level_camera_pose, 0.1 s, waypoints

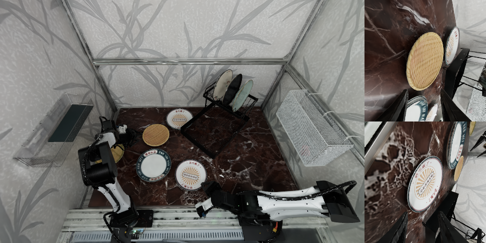R 113 798 235, -52 64 56, -45 -77 46, 46. L -265 793 532, 57 63 52, 50 -78 39, 48. Camera 883, 0 77 64, 100 0 0
R528700309448564556455423546046 L434698383557563552550422539048

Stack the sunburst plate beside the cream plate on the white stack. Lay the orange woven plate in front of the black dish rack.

R529701310449563559458422547047 L436701382561561550546421540047
